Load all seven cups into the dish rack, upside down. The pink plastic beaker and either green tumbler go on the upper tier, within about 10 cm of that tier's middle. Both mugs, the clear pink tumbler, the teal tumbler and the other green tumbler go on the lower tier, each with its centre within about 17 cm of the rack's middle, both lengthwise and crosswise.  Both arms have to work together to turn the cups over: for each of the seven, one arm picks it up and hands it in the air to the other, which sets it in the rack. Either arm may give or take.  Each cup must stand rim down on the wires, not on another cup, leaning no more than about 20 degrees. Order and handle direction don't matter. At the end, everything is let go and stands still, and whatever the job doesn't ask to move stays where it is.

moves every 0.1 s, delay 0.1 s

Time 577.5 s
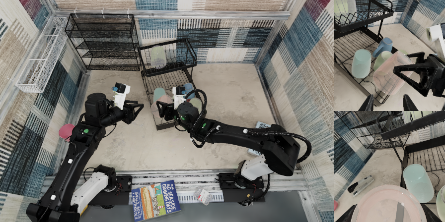C559 R491675366445528578581541542071 L466658353568538563573470439036

R498540509503492467490 L483505501503498521500
R500543511502491467490 L483505501503498521500
R502544510501492473490 L483505501502499517500
R504542508500494480490 L484505500501499514500
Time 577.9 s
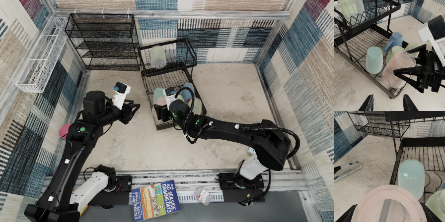C559 R488684369449541576585514550071 L462657353559546566578488439036

R506537505499495486490 L486505500500499511500
R505532503499496489490 L488503500500499508500
R505529502498497492490 L490502501500500507500
R505528502498497493490 L491501501500500506500
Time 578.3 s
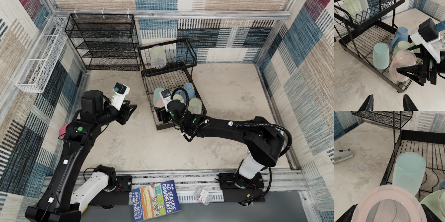C559 R488689370450545574584506553071 L459658352555549567579494439036

R506528502498498493490 L493500500500500505500
R507528502498498493490 L494500500500500504500
R507528501498498494490 L494500500500500504500
R507527501498498494490 L494500500500500504500
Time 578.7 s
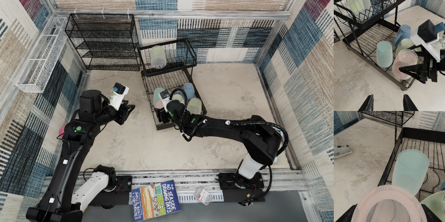C559 R488692371450546573583503555071 L457658353553551567579497439036

R507524501498499495490 L496499500
R507521500498499495490 L497499500
R507519500498500496490 L498499500
R507519499497500496490 L498500501
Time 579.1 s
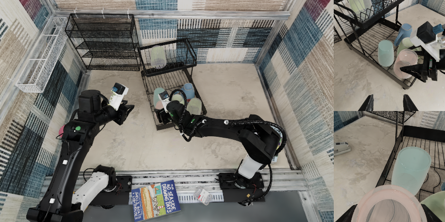C559 R488694371450547573583502556071 L457658352553551568579499439036

R508520499497500496490 L498500501
R508520500497500496490 L498500501
R507518500497500496490 L498501501
R504511500498500497490
